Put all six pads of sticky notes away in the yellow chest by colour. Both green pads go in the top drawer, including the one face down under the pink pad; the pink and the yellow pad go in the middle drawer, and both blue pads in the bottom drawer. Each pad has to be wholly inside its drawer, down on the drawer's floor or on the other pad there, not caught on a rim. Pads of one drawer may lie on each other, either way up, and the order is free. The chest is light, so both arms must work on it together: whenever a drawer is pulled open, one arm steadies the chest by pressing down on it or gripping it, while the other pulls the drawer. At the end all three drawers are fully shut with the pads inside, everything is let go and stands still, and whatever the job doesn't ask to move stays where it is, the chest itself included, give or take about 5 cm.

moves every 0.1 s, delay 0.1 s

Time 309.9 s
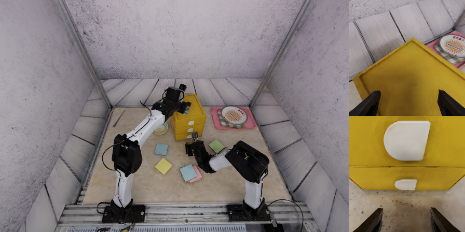C549 R528711380481545587598499521063 L514656414542553574587500450078

hold
R497502510501500500500 L500506500
R493503521502499500500 L501512501501501499500
R492503529503499500495 L501520500
R493502529503499501495 L500528499
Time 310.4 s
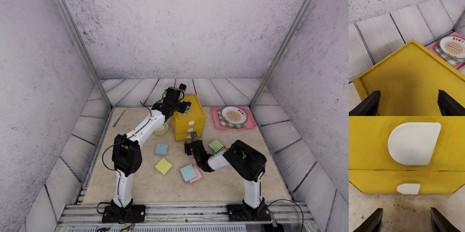C549 R526712383481544588598499522062 L515657415543552574587501450078

R496501526503499501500 L499525498
R495500523502499501500 L499518498
R496500515 L499515498501500500500
R498501508 L498516496
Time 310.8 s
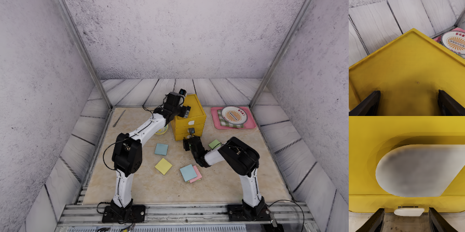C549 R524713391482541589598498521059 L515664415543552574587500450078

R500501505 L497516494497500502500
R500500505 L496516493496501502500
R500500505500499501468 L496517492495501503500
R500500505500499501468 L496517491495501503500
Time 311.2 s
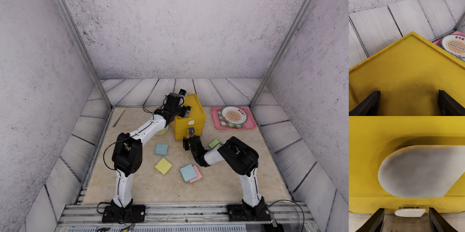C549 R524713392482541589598498520051 L516664416544548576586501450078

R499499504500499502483 L496517491495500503500
R498499503500499502491 L496516491495500503500
R500501493499499501491 L495516491494500503500
R503502485497500501492 L495516492494500503500
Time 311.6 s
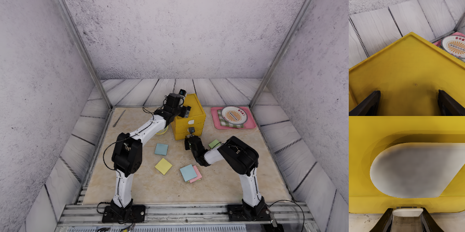C549 R525713392482541589598498521036 L515664416544547576587501450078

R507503466493500500490 L496516492494500503500
R512504447488500498490 L497516493494500503500
R517505434485501497490 L497515495494500502500
R517504430483501496490 L498515496494500502500
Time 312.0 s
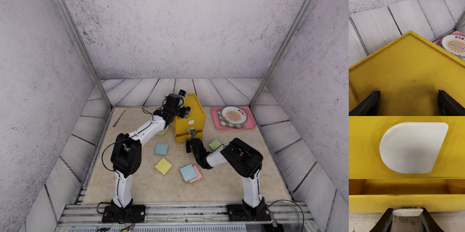C549 R527713385482546587598499521036 L515664415544548576586501450078

R515503439486501497490 L498514497495500502500
R512502447488501497490 L498514497495500502500
R511501450493501497490 L498513498495500502500
R512500449496501498490 L498513498496500502500
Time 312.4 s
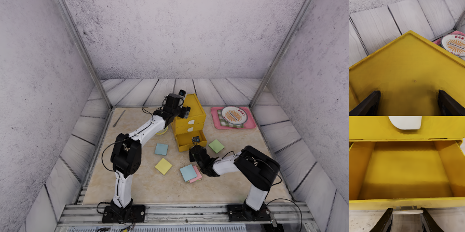C549 R531713369483556581598500520036 L515664415544548576586501450078

R513500447498500498490 L498513498496500502500
R513500449 L499513499496500502500
R511500458 L499513499496500502500
R509499466499499498490 L499513499496500502500
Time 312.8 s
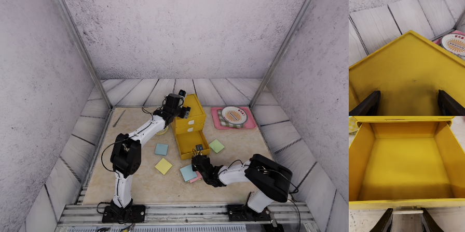C549 R533713355484558580598500520036 L515664415544549576586501450078

R506499478 L499513499496500502500
R504499485 L499513499496500502500
R503499489500498498536 L499513499496500502500
R503499490500498498536 L499513499496500502500
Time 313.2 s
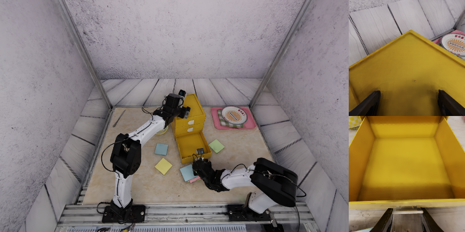C549 R534713350484559579598500520042 L515664414544549576586501450078

R504499491500499498523 L499513499496500502500
R508501492 L499513499497500502500
R510499490500501497500 L499513499496500502500
R511498488499501496500 L499513499496500502500
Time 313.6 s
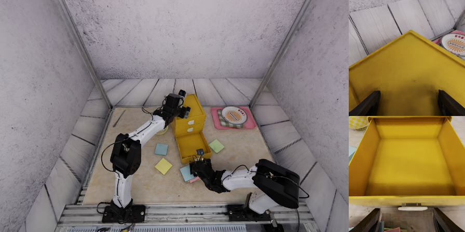C549 R533712348481558579597501522070 L515664414544549576586501450078

R511494487500502496500 L499513499497500502500
R512492486500503497500 L499513499496500502500
R512495488500503497500 L499513499496500502500
R512497491500503497500 L499513499497500502500
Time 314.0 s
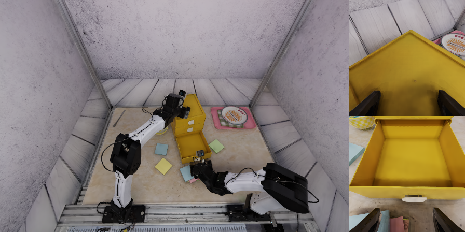C549 R533708344479558579597501524070 L515664414544549576586501450078

R512501495500504496500 L499513499497500502500
R512503497500504496500 L499513499497500502500
R511503498501504497500 L499513499496500502500
R510502499501503497500 L499513499496500502500
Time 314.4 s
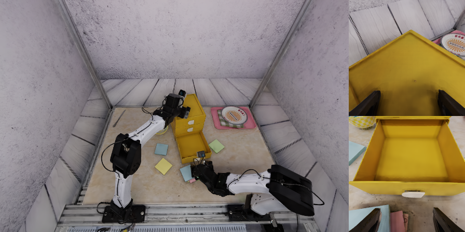C549 R534708343480559578597501524070 L515664414544549576586501450078

R509501499501503498500 L499512499497500502500
R509501499501503498500 L499512499497500502500
R507501499501503498500 L499513499497500502500
R505501500 L499512499497500501500
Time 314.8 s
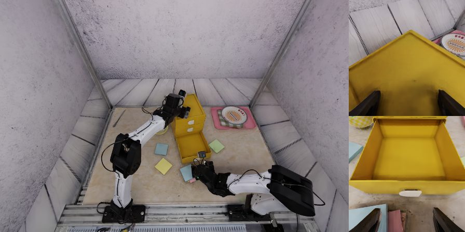C549 R535708343482559579597500523070 L515664414544549576586501450078

R503501500 L499513499497500501500
L499512499497500502500
L499513499497500502500
L499513499497500502500
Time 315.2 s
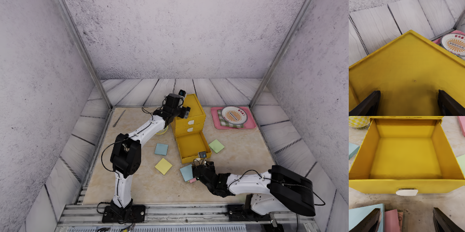C549 R536708343484559579598498521070 L515664414544549576586501450078

L499513499497500502500
L499513499497500502500
R499500497497499499500 L499505499496500502500
R499500494495499498500 L498497498495500502500
R495498490491498497505 L498487498496500502500
R489493488488496498505 L500476501
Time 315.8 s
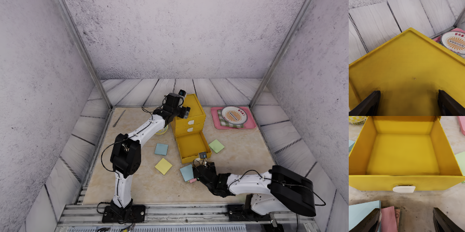C549 R537709342486561578598496521071 L514664413543553573586501450078

R483491486483495498505 L501471504
R483493483479494497500 L503465508505500498500
R481495479475492495511 L500462502507499497500
R481498476472491493510 L497460497508499496500
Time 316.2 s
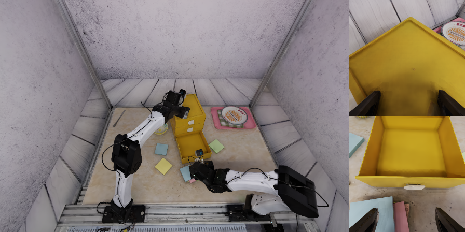C549 R532704339485570569597497524079 L513665410540562568586500449078

R482501475470491491506 L487460480506497497500
R484504475470491490500 L477460463503496499500
R487505477473492490500 L466467447498494501500
R489504479476493491500 L459475442495492503500
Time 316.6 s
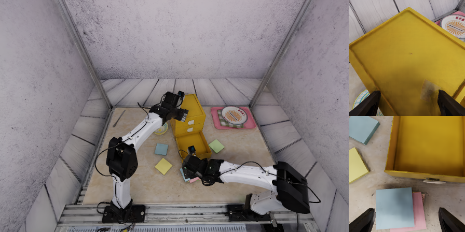C549 R524701335484585550595498532086 L508664401537567564587500451078

R493504484481495493500 L461487446494490504500
R494503489484496495500 L463496452493490504500
R498503492489497496500 L470504465494489503509
R499502494492497498500 L474510475494488502509
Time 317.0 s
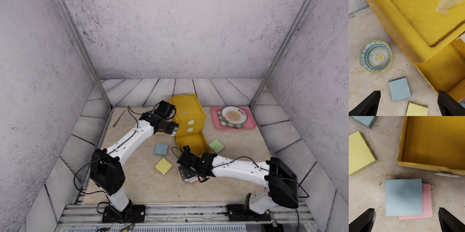C549 R521701332488592536593498536086 L492673377521586547591500459080

R499502495494497499500 L480521490494488501505
R498501497495498499500 L485529501493488500500
R498501498496498500500 L492533514494488499500
R497500499497498500500 L497539524495489498500
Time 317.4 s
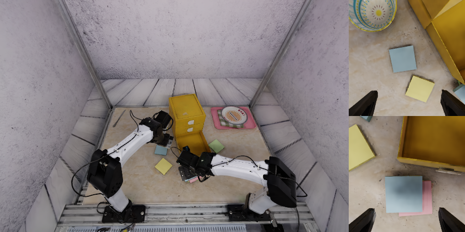C549 R522701331489594533593498537086 L481689364506596526595503470086

R498501499 L503535529498491497500
R498500500 L507528532501493495500
L512514536506495494500
L514506538509496493500
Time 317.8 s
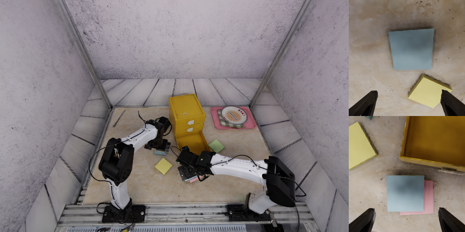C549 R521701330489595531592499538086 L476707361496600505598505479086

L516494539513498492500
L518485541516499491500
L519480542518500490500
L520480542518500491500
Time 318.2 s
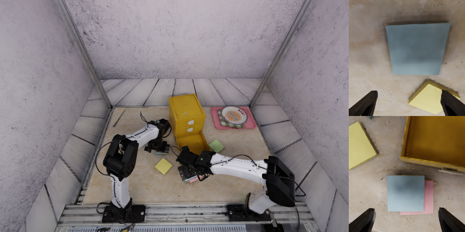C549 R521701330488595530592499538086 L475712361494600499598505482086

L519479542518500491500
L519479543519500491500
L517482538517500492500
L514487530514500493500
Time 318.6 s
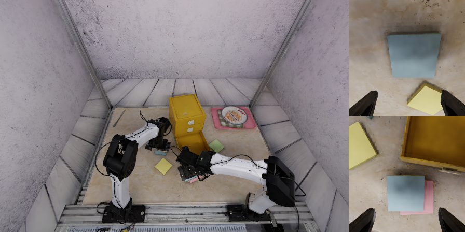C549 R521701330488595530592499538086 L476710364497600504598504482086

L510490523511501495500
L508492518509501496500
L506493513507501497500
L504494509505501498500
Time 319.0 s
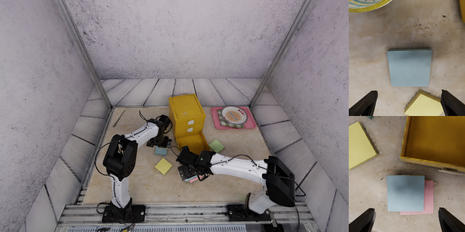C549 R521701330488595530592499538086 L479709369501599511598501482086

L502495505503500498500
L501496502
L500497500
hold
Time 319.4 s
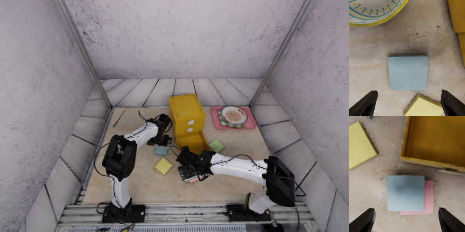C549 R521701330488595530592499538086 L479707371502599515598500483086

L500501498
L500501498
L500501498
L499501498
hold
L499501498
L499501498
hold
R497507502 L500509500
R495514503501501501500 L501517502500500500500
R495520503 L501526502
R497523502 L500533501
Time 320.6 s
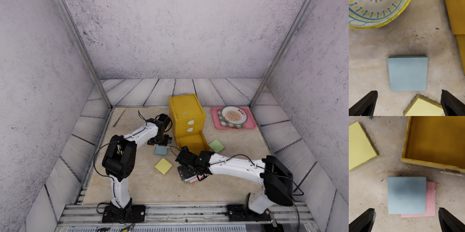C549 R520703331488595530592499538086 L480708372503599516598500483086

R500524501 L499535499
R500522500 L500534500
R500519500 L499533499498500502500
R501517500 L499532498497500502500
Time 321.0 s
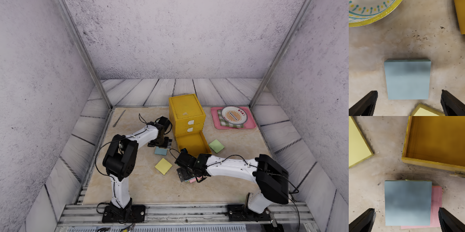C549 R520709331488595530592499538086 L480713372504598517598500483086

R502516500500500500500 L499527497497500502500
R503516499 L499523497497500502500
R503512499 L499519497497500501500
R503509499 L499518496497500501500
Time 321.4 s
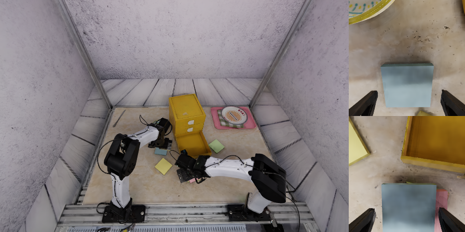C549 R519713331488594531592499538086 L480716372504598517598499482086

R503506499 L498519495496500502500
R504506499 L498519495496500502500
R504506498 L498516495496500502500
R505506498 L499509496
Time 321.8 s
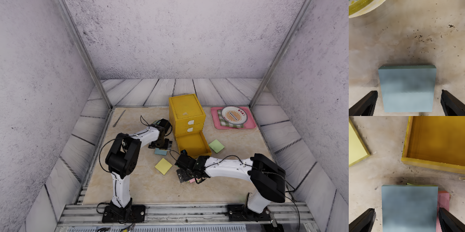C549 R519713332487594531592500538086 L480719372503599515598500482086

R504505498 L500502499
R502503499
hold
hold
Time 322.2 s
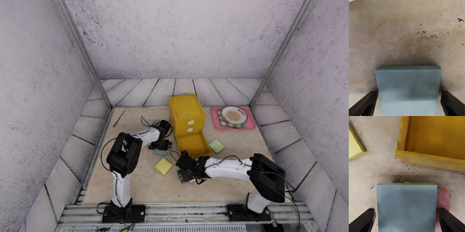C549 R520715331488595531592499538086 L479720371502599514598501482086

hold
R501500499500500500464 L500499500500500500464
R501500499500500500464 L500499500500500500464
R501500499499500499478 L500500499500500500478
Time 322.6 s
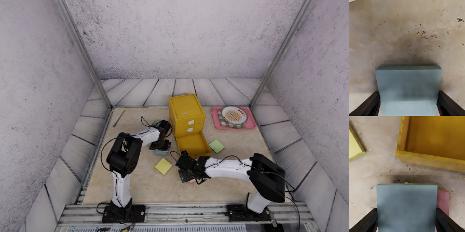C549 R520715331488594531592499538074 L479720371502599514598500482073

R502500499499500499478 L500500499500500500478
R502492499499501499478 L499491498499500500478
R503485498 L499482497
R504475497500503499490 L500472495
R504466496501505500490 L502462494
R504452499503508502490 L505456492503501499490
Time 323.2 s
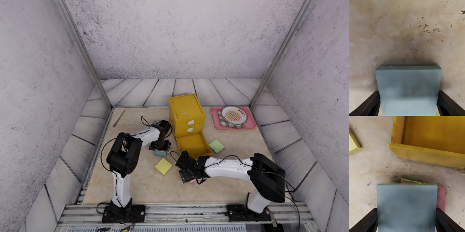C549 R522714330492595529593497537074 L478719369501599511598501482074

R505444503505510503490 L506452489504501498490
R507447511505510503490 L509455483504501498490
R510454519504509502490 L510460481504501499490
R514468535503507501490 L509467483503501499490
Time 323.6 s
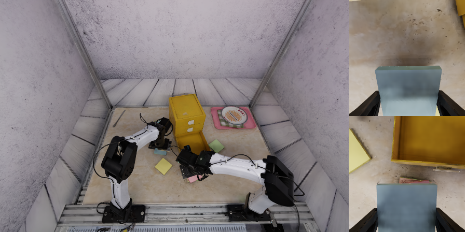C549 R522700332492594532596498530074 L480709366502599513598500480074

R517477550502507501490 L507472486503500499490
R515489559501503500490 L502479491
R510500561499499500490 L500484496
R504508553498496500490 L499487498
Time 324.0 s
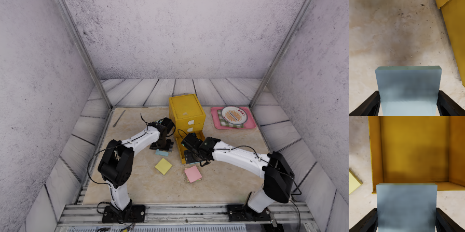C549 R529695349496594535598498518074 L483704362503599513598500478074

R500508546498495502490 L499488500
R495502535499494503490 L499487500
R492498528501495504490 L499487500
R491495517501496504490 L499488501
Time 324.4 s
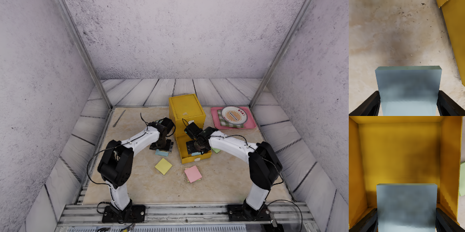C549 R533700362498595530598496518074 L483704361503599513598500479074

R490494510502496504490 L500492501
R490493506502497504490 L500496502
R490492505502497504490 L501499502
R491492505501498504490 L501499502
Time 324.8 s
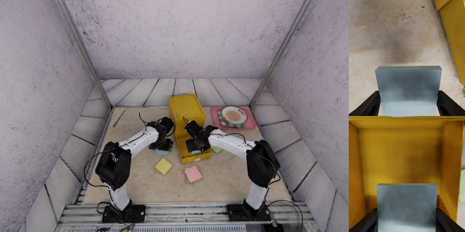C549 R533701365497595530598496520074 L483701361503599515598500480074

R491493505501498503490 L501499502
R493493504501499503490
R496497502
hold
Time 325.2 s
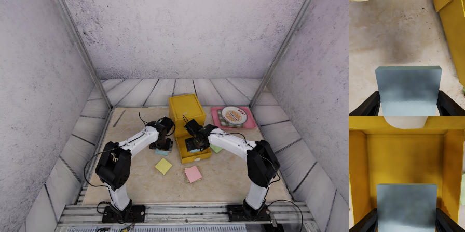C549 R531699366494595531598499521074 L483701361503599516598500480074

hold
hold
hold
R499507502501500500490
R498515503502500501490
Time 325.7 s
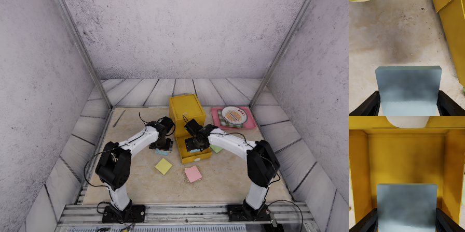C549 R530699366494595531598500522074 L483701362503599516598500480074

R499525502
R501533499
R502533498
R501530499
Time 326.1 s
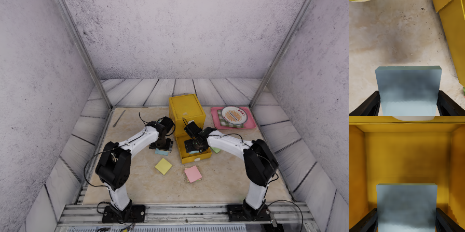C549 R530706366493594532598500522074 L483701362503599516598500480074

R501523499500500500490
R502520499
R503514498
R504511497
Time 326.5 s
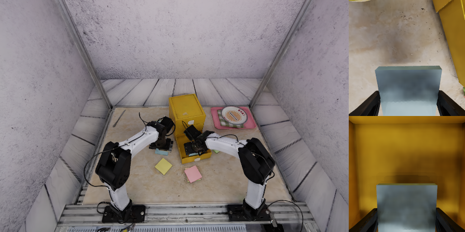C549 R529712366492594532598500522074 L483701362503599516598500480074

R504508496499500498514
R505507495498500498510
R506498494497500497508
R506489493497500497500
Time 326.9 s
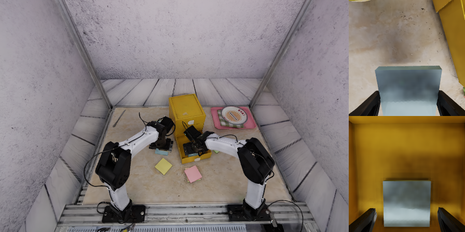C549 R529712367492594533598501522084 L483701362503599516598500480074

R506479494498500498500
R505473496
R504473495501500499500
R503473495504501500500
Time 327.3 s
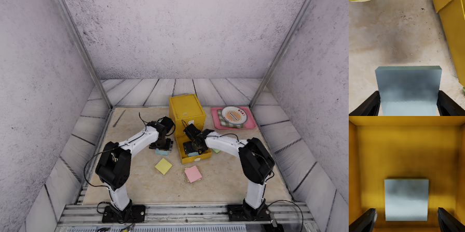C549 R529709367493595531598500522083 L483701362503599516598500480074

R503473490510500502500
R503474487514501503500
R503475479520500503500
R501475478524500505500
